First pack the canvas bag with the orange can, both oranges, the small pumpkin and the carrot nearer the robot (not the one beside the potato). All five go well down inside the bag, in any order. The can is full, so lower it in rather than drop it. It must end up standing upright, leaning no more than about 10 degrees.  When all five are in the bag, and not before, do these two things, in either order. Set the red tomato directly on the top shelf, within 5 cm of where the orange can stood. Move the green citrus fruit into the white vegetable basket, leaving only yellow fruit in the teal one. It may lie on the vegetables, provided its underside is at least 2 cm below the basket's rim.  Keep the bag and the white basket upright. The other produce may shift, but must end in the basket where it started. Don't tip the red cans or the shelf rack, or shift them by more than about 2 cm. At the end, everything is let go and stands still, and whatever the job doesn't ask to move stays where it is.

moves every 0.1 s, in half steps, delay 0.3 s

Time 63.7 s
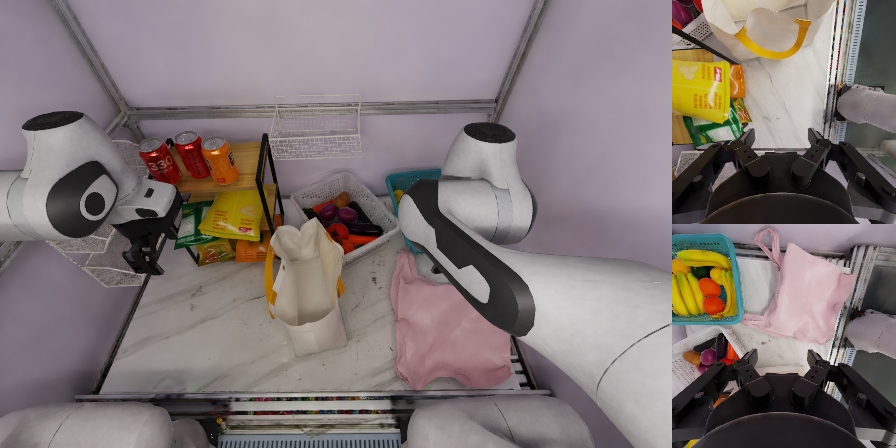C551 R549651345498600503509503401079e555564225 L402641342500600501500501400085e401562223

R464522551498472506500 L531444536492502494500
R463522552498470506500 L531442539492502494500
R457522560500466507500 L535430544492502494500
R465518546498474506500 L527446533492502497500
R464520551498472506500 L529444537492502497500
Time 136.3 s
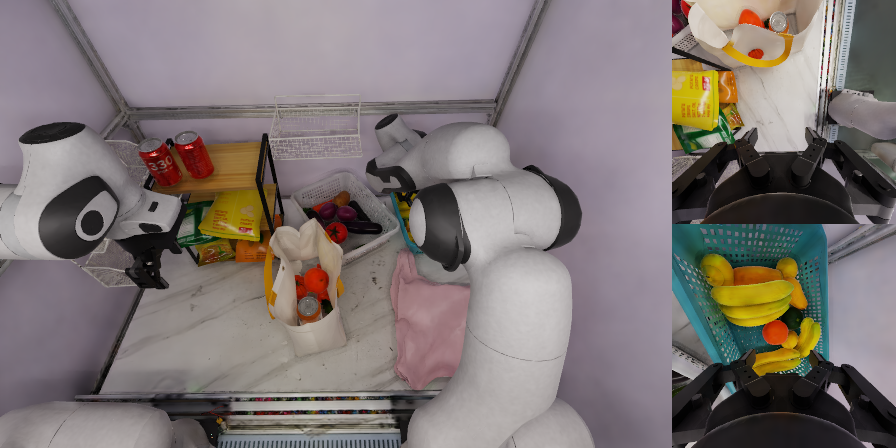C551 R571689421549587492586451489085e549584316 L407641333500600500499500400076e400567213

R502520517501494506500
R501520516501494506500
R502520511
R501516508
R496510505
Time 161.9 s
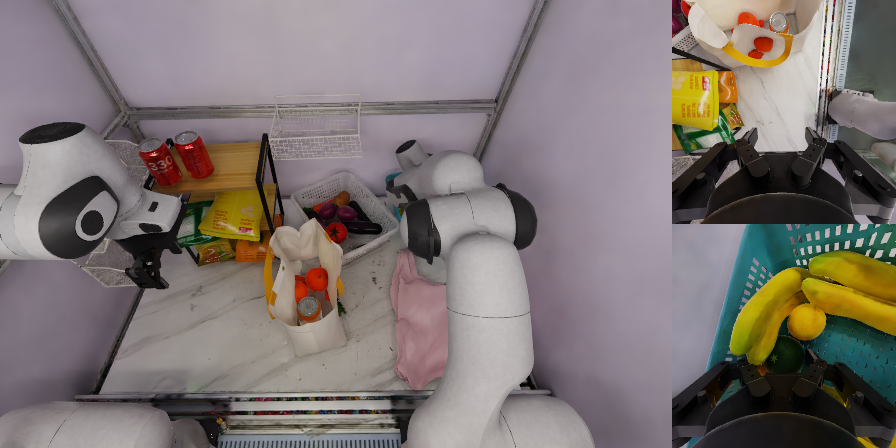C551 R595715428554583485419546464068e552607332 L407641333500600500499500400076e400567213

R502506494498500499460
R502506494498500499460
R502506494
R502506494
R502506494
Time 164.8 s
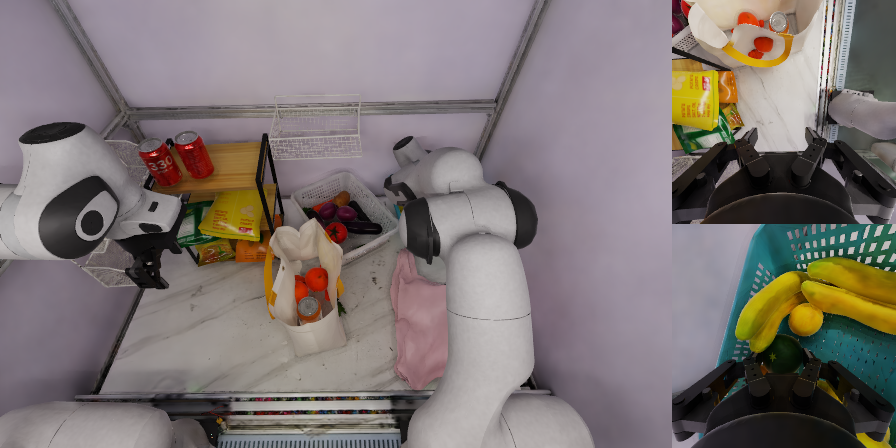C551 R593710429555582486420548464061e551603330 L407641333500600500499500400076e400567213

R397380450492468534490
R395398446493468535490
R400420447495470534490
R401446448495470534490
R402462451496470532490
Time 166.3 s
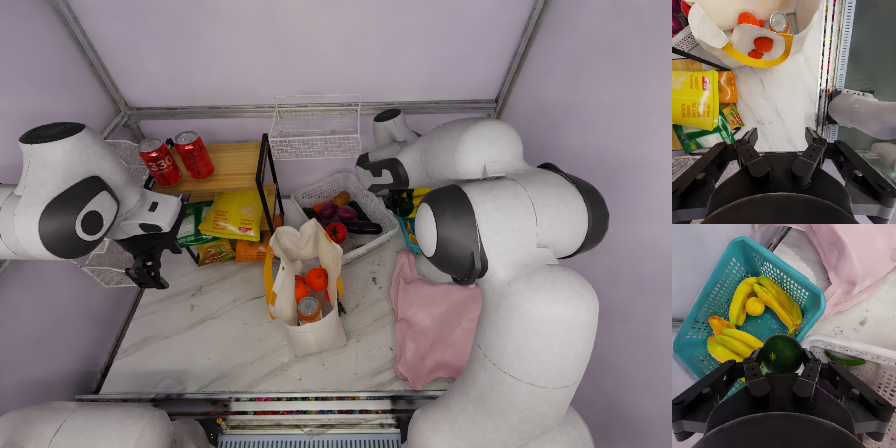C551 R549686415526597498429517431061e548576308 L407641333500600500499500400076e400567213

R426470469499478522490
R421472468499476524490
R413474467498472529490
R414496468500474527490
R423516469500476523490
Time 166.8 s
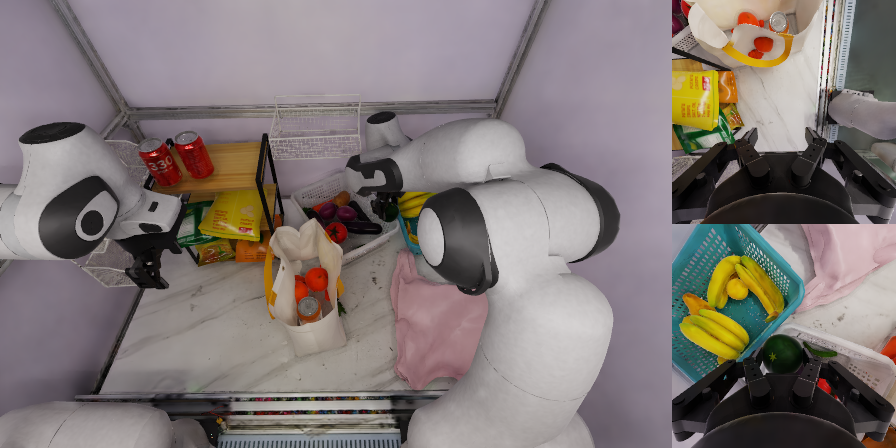C551 R536685410516599499436509424061e547573304 L407641333500600500499500400076e400567213

R438524476501480518490
R459544484501486516490
R474554495500492513490
R484562505500494510490
R486544509501494508490
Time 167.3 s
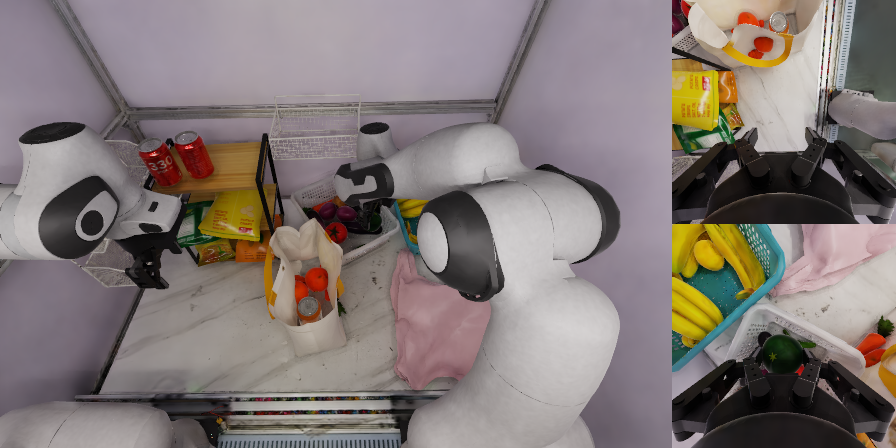C551 R523691404505600499445502416061e547572303 L407641333500600500499500400076e400567213

R488536513502496507490
R491526516502496507490
R494520515504496505490
R495514516502496504490
R496510515502496504490
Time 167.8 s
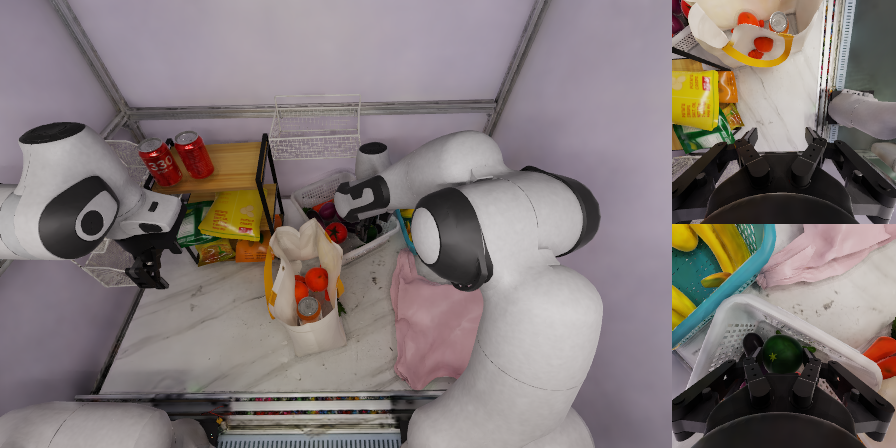C551 R521703402502600499447500415061e546575307 L407641333500600500499500400076e400567213

R495506516502496504490
R495502516503496502490
R495502516503496502490
R497502518503494502490
R497502518503494502490
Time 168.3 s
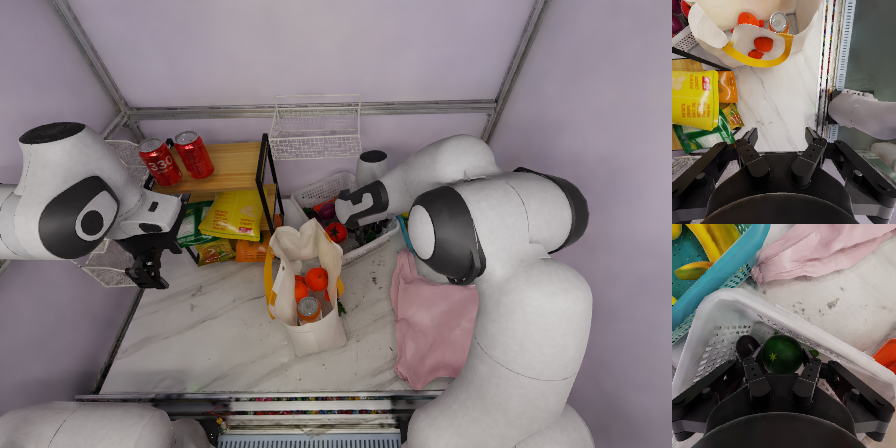C551 R521709401501600498446499416061e546578310 L407641333500600500499500400076e400567213

R495502516503494502490
R496500515502494501490
R496500515502494501514
R496500515502494501513
R496500515502494501513
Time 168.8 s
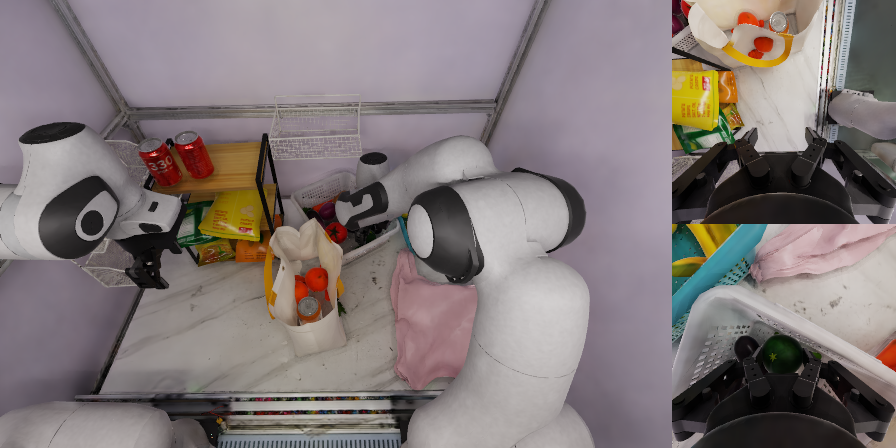C551 R521710402501600499446500416061e546578311 L407641333500600500499500400076e400567213

R496498515502494501508
R497492518
R496490515
R496490515
R496492509
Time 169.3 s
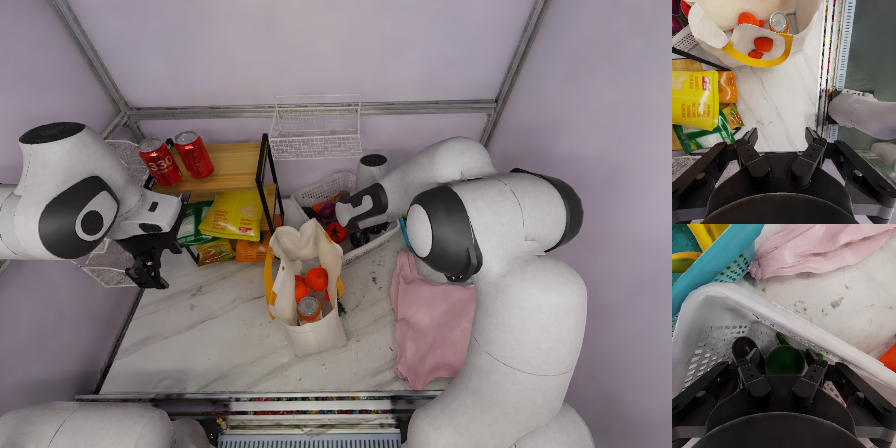C551 R521712402501600499448499415074e546579311 L407641333500600500499500400076e400567213

R498496503
hold
R498500496
R501500496
R501500496
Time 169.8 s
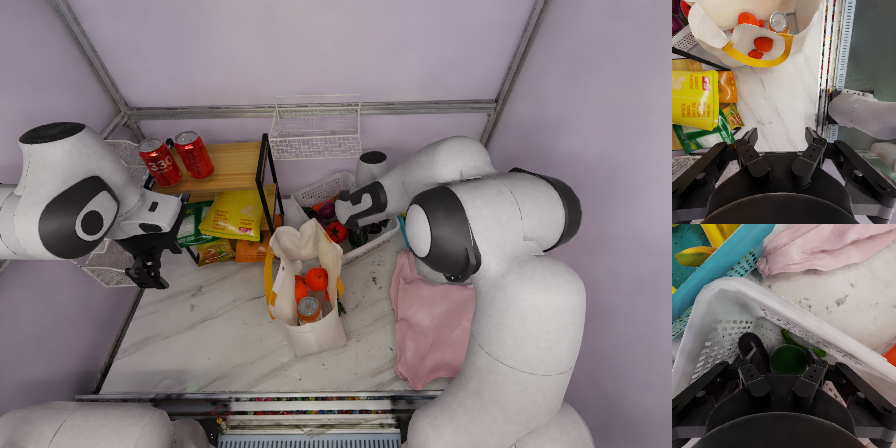C551 R520710404501600500449501414074e546579311 L407641333500600500499500400076e400567213

R500500497
hold
hold
hold
hold
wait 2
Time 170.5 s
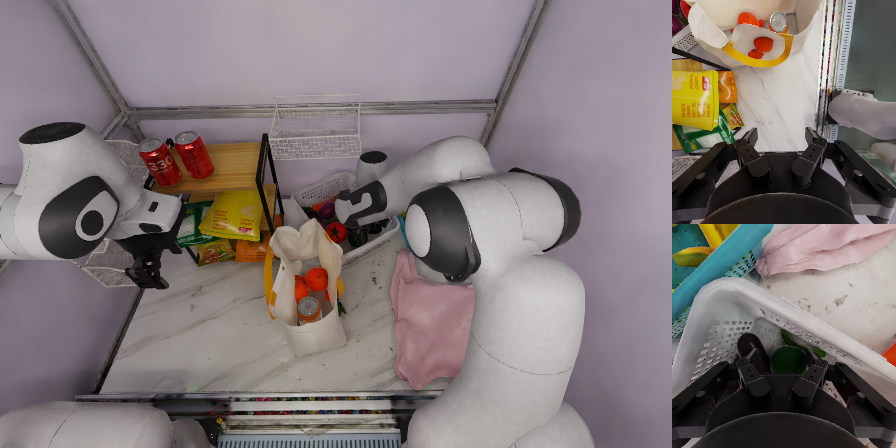C551 R520710404501600499448500414074e546579312 L407641333500600500499500400076e400567213

hold
R498454499502500501511
R496408499502500501511
R491396498505484504508
R486396495510468507500
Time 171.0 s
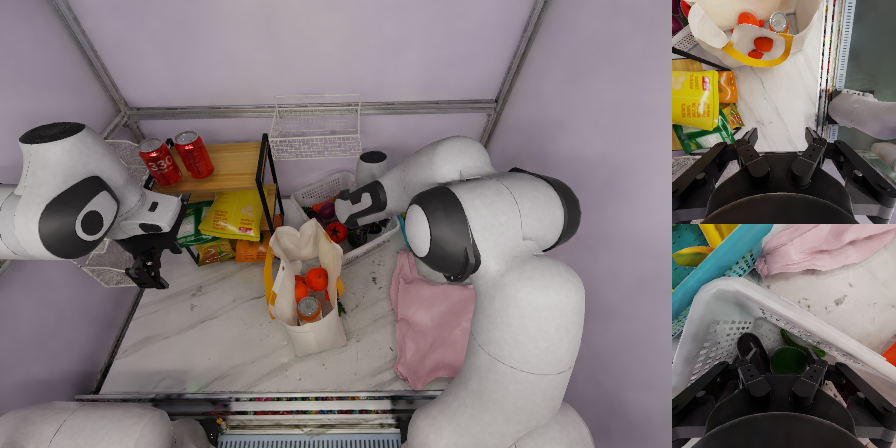C551 R520710404501600499448500414076e546579311 L407641333500600500499500400076e400567213

R478416489513456510500
R479440484512452511500
R476462482512450511500
R472476487513450512500
R465488493516448512500
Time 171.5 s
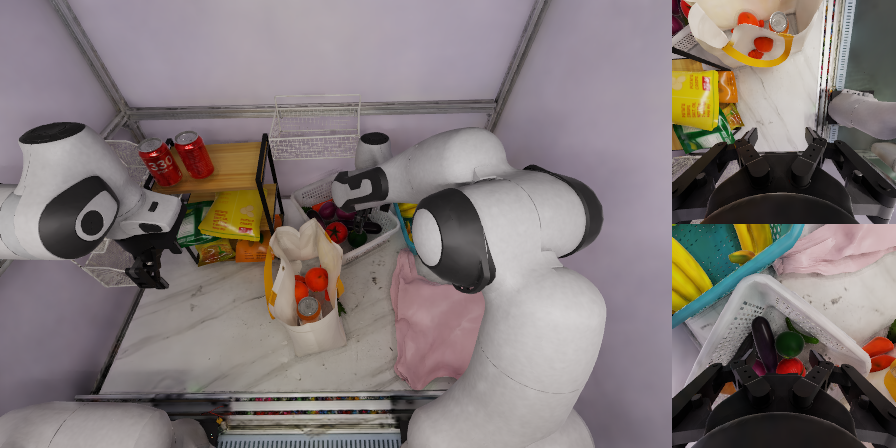C551 R517695407496600503462502407085e546574306 L407641333500600500499500400076e400567213

R460496497518448513500
R460500500516452512500
R463502502514458511500
R469504504514464508500
R480506503512476507500
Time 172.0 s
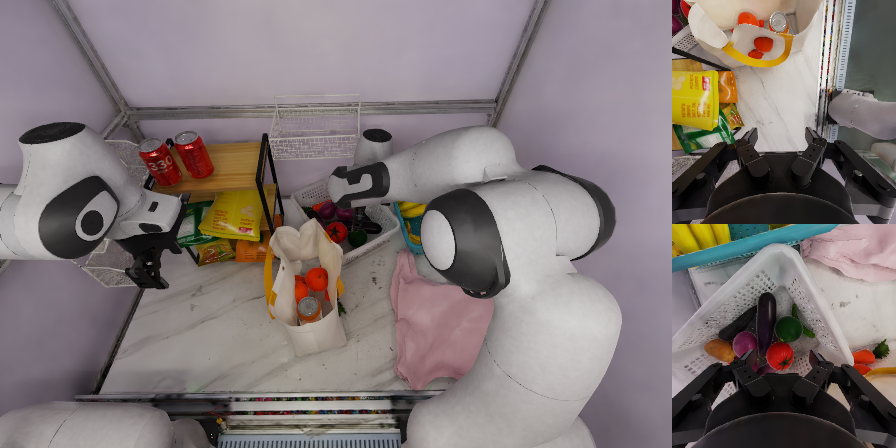C551 R509691407487599507494506400085e548573304 L407641333500600500499500400076e400567213

R484506505510482507500
R486506505508484506500
R486504505508482506500
R482504507510482507500
R481502508510482507500
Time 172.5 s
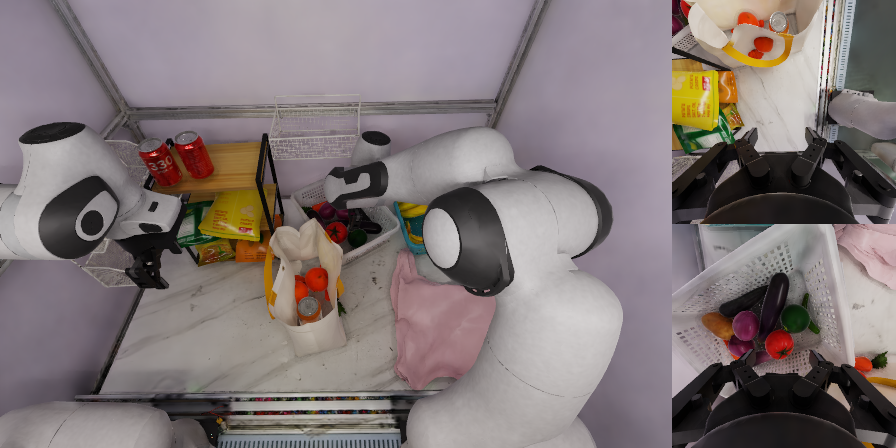C551 R504691408481598509514511402085e549573305 L407641333500600500499500400076e400567213

R483502510508486506500
R488502509506492505500
R494500508505496504500
R497500508505498504500
R498500509505500504500
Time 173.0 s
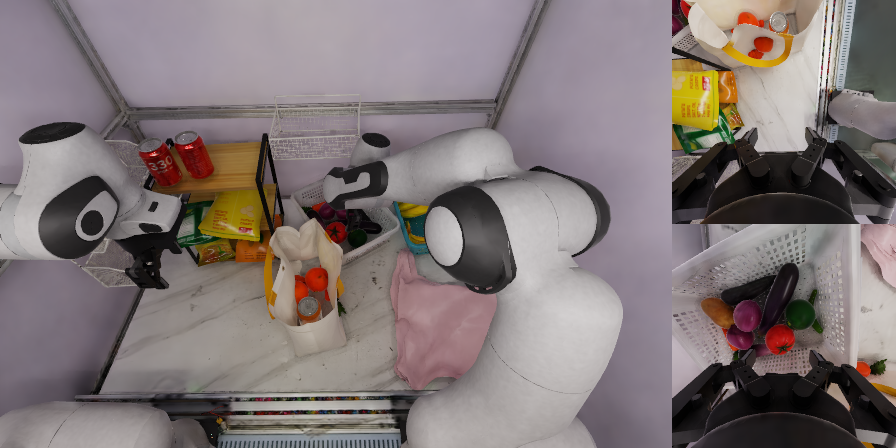C551 R501692408478597509524514404085e549574306 L407641333500600500499500400076e400567213

R500500507
R500500507
R499500504
hold
hold
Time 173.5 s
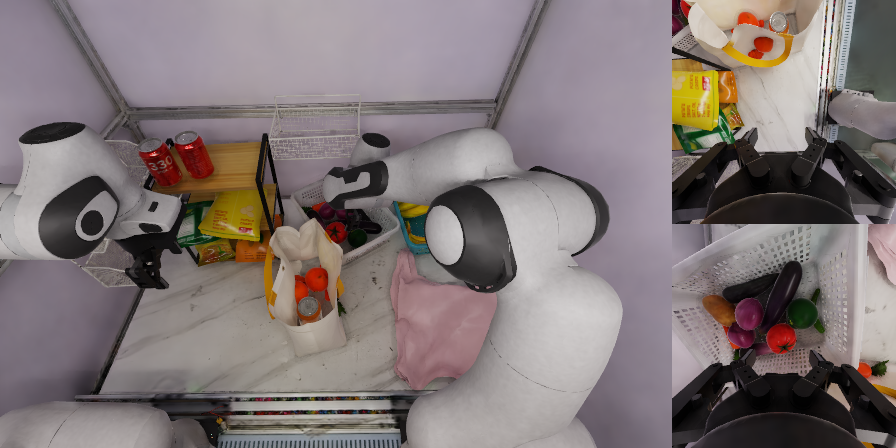C551 R500692408476597510525516405085e550574306 L407641333500600500499500400076e400567213

hold
R501502496
R501502496
R504502495
R502500497
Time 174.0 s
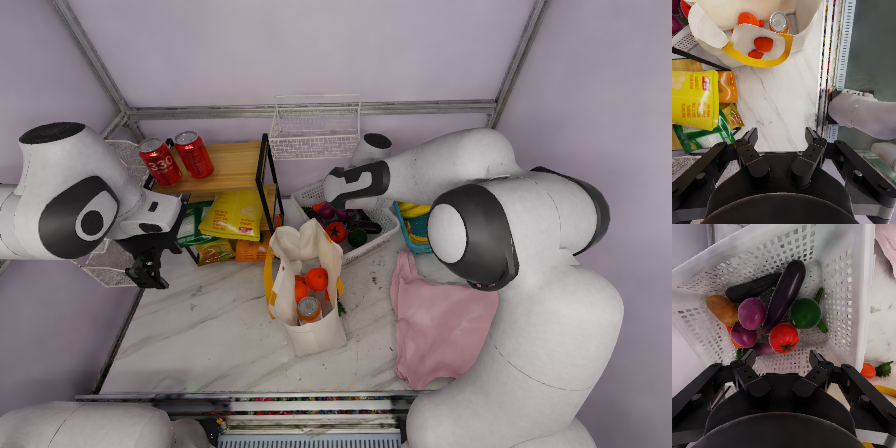C551 R500692409475596511525517405085e550575307 L407641333500600500499500400076e400567213

R502500497
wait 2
R496526502
R490556507
R487566508
R483580512
R484580515
R486572519
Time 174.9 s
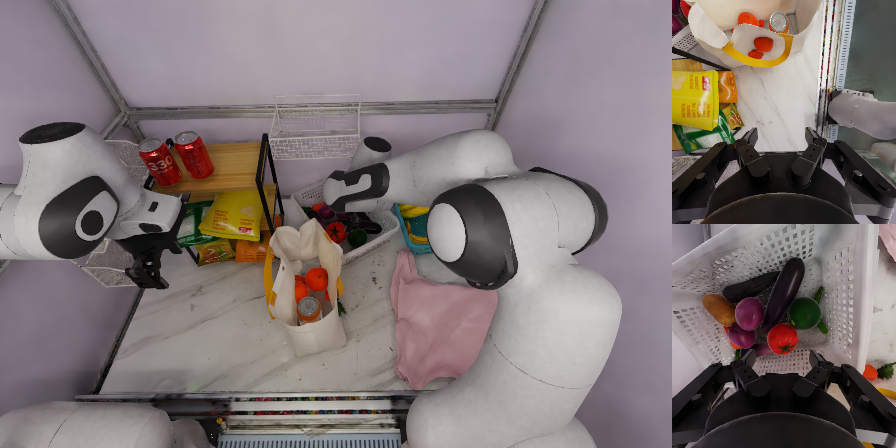C551 R499695409475596511524517405085e550576308 L407641333500600500499500400076e400567213

R486560522
R486550525
R488540526
R492532524
R493528522
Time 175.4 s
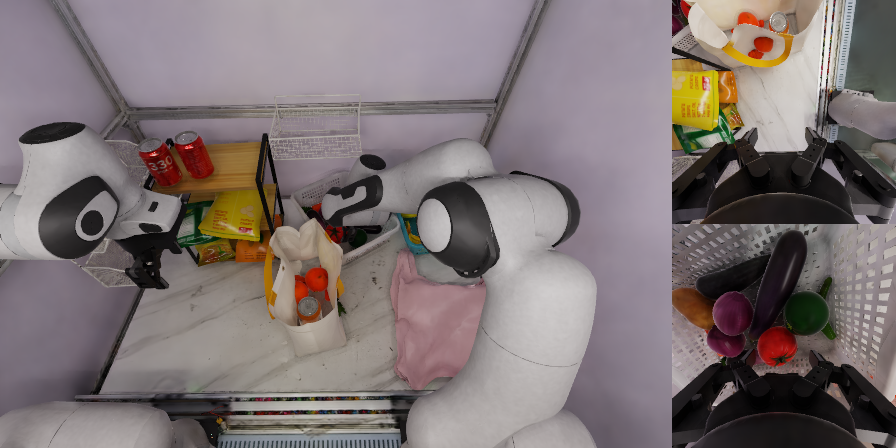C551 R497708408474596510525517405085e550581314 L407641333500600500499500400076e400567213

R493526522
R493526522
R493526522
R493528520
R496524519
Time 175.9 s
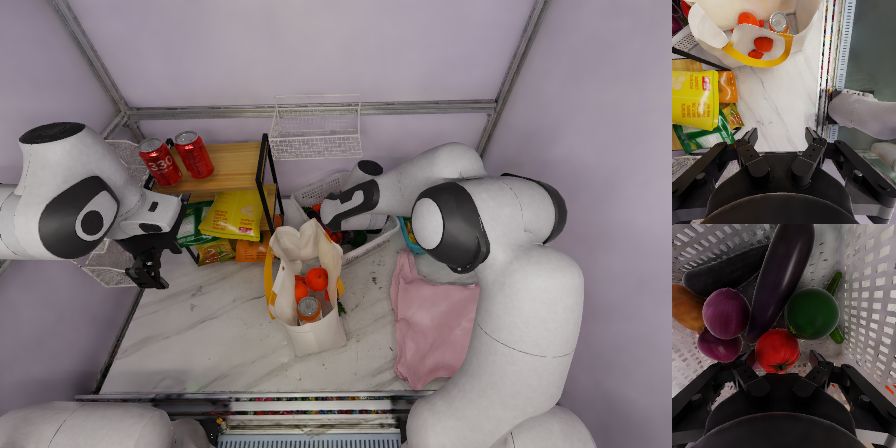C551 R496712409474596511525517405085e549584317 L407641333500600500499500400076e400567213

R497518518
R497512518
R498510516
R498508516501502496460
R498508516501502496460
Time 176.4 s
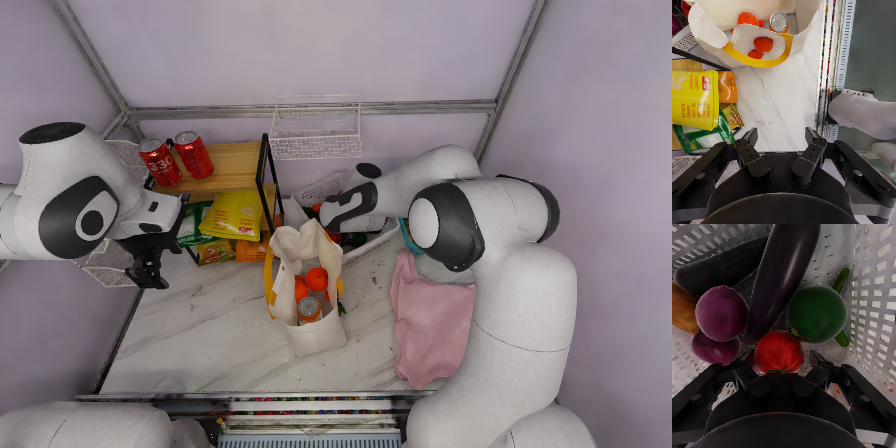C551 R495715410474596510526517405085e548586319 L407641333500600500499500400076e400567213

R499508514501502496460
R498508509500502497460
R499510504498500499460
R502510501498500499460
R502510497498500499460
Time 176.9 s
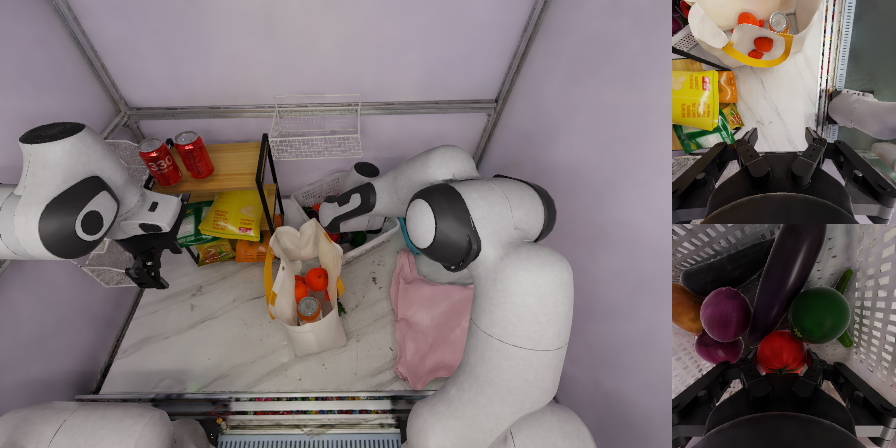C551 R495715411475596512525518405071e547587319 L407641333500600500499500400076e400567213

R502510497
R504510495
R504510495
R504510495
R504510495
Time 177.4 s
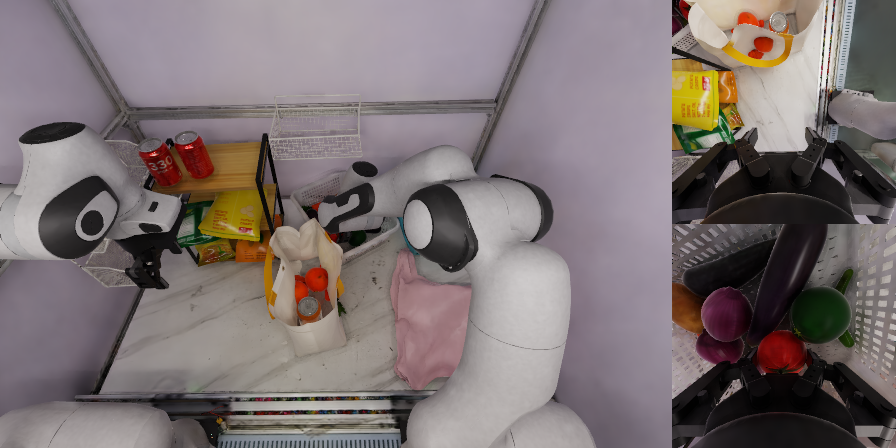C551 R494715412476596512525518405071e547587319 L407641333500600500499500400076e400567213

R504510495
R504510495
R504510495
R504510495
R504510495
R504510495
R504510495
R504510495
R504510495
R504510495
R504510495
R504510495
R505488496
R508466496
R510436493
R512406491
R507364480
R500334470
R497360465
R491356453
R489356442499502502490
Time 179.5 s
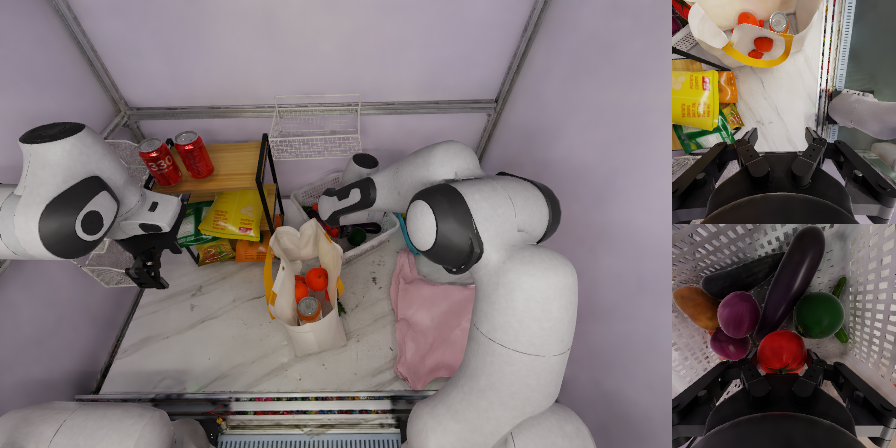C551 R495707413477597512525518405071e547584316 L407641333500600500499500400076e400567213

R485344434498502499490
R486332429
R491370436
R492370434
R491368433500502500490
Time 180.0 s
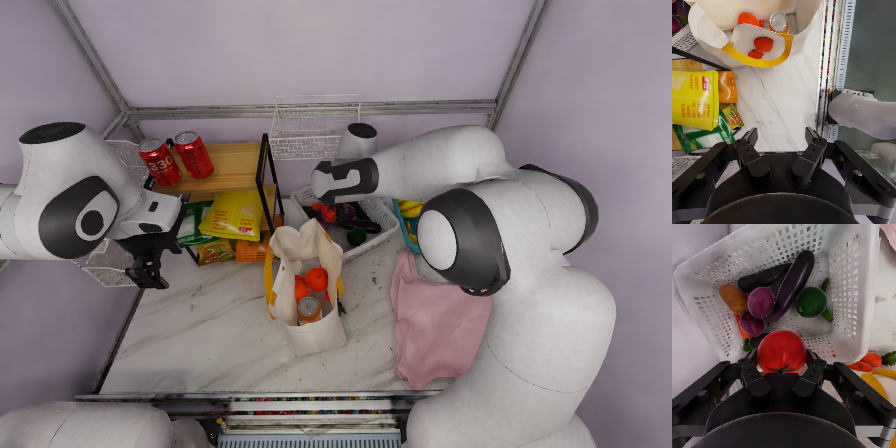C551 R492683411478597513526518405071e547573304 L407641333500600500499500400076e400567213

R487354430
R483338430
R485374441
R481372443500502503490
R478370443499502502490
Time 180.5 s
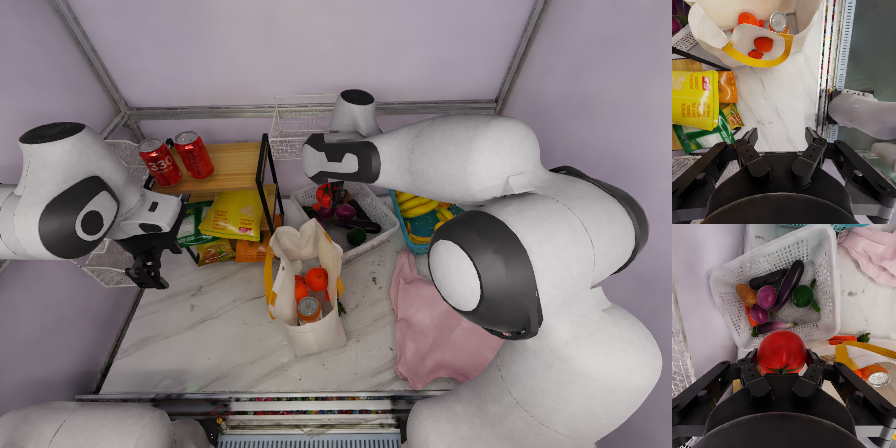C551 R490659405480597514525519405071e546566291 L407641333500600500499500400076e400567213

R461360443499500502490
R444346445
R412360454502500501490
R387378464
R381420478
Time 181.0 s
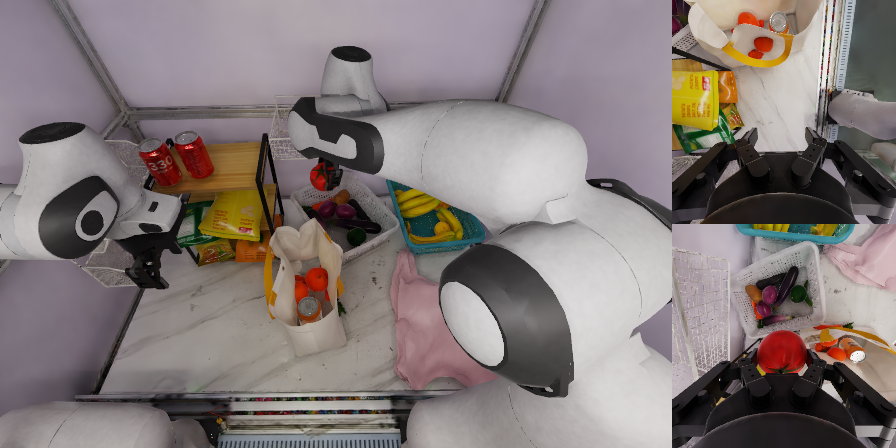C551 R487636400482597516524520405071e544562281 L407641333500600500499500400076e400567213

R386454492500498497490
R391478505
R421490508
R420490510
R417486510
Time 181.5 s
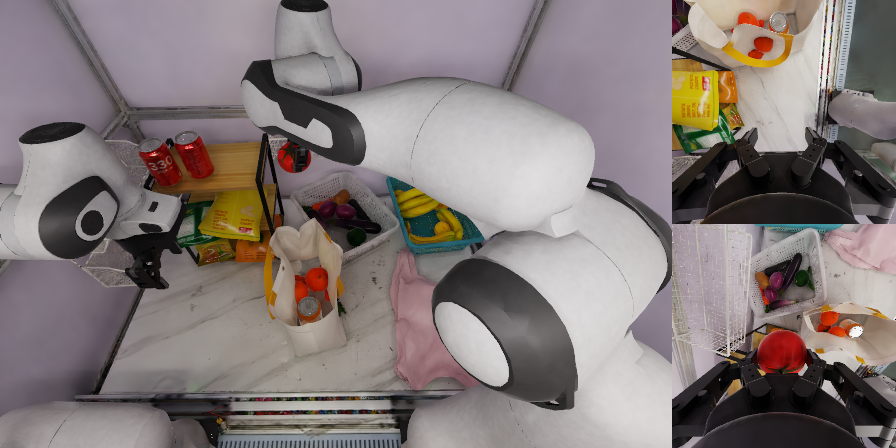C551 R469618396483597519523522405071e542562281 L407641333500600500499500400076e400567213

R404480508498498499490
R419480501
R413480499
R410478502
R402476506
